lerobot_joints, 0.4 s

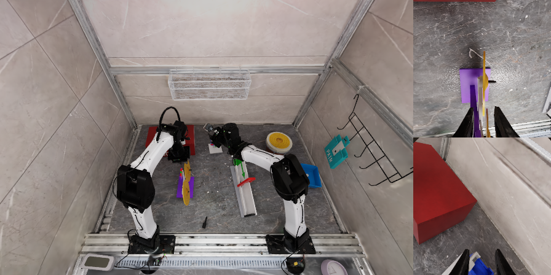R joints 33 119 86 13 -4 -32, 513 35 189, 75 56 -35, 66 -58 48, 31. L joints -16 105 96 -76 7 -19, 339 180 159, 3 -15 -99, 3 -99 15, 24. Camera -116 60 901, 64 0 -77, 0 -100 0
{"right_j1.pos": 33.2, "right_j2.pos": 118.7, "right_j3.pos": 85.7, "right_j4.pos": 12.8, "right_j5.pos": -3.6, "right_j6.pos": -32.3, "right_grip.pos": 33, "left_j1.pos": -16.2, "left_j2.pos": 105.3, "left_j3.pos": 95.6, "left_j4.pos": -76.0, "left_j5.pos": 7.4, "left_j6.pos": -18.7, "left_grip.pos": 26}

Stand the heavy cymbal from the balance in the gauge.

{"right_j1.pos": 33.2, "right_j2.pos": 118.7, "right_j3.pos": 85.7, "right_j4.pos": 12.8, "right_j5.pos": -3.6, "right_j6.pos": -32.3, "right_grip.pos": 34, "left_j1.pos": -16.1, "left_j2.pos": 105.8, "left_j3.pos": 95.8, "left_j4.pos": -76.7, "left_j5.pos": 7.8, "left_j6.pos": -18.4, "left_grip.pos": 26}
